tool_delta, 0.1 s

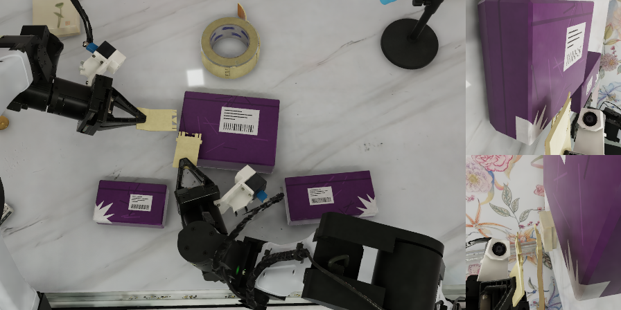R -77 768 268, -33 16 93, -2 98 -18, 2. L -157 746 345, 88 47 -7, 47 -88 -3, 1. Camera 851, 0 94 35, 100 0 0

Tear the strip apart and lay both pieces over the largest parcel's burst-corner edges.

R504509506499501501498 L500500500500500500499
